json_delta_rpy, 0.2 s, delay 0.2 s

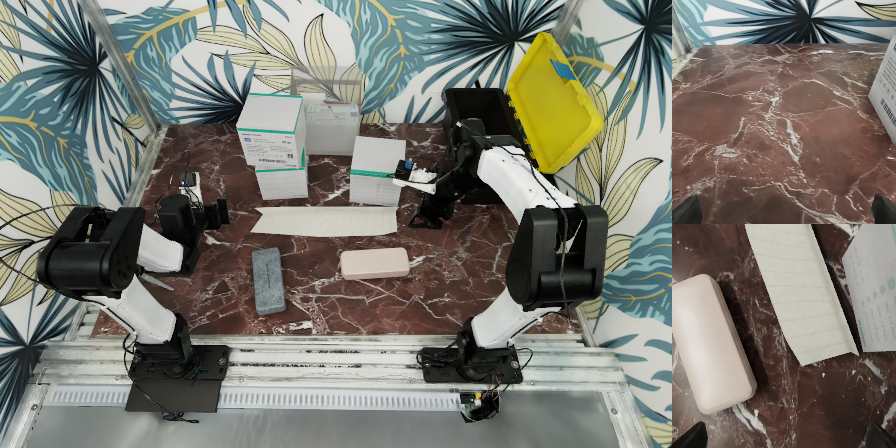R 309 -204 146, 15 48 -87, 95 -30 0, 88. L 381 312 84, 93 5 -35, 5 -100 -2, 95. Camera -200 -34 832, 56 2 -83, 1 -100 -1

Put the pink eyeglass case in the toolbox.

{"right": {"position": {"x": -17.7, "y": 13.4, "z": -21.3}, "rotation": {"roll": 0.0, "pitch": 0.9, "yaw": 5.3}, "grip": 0.93}}
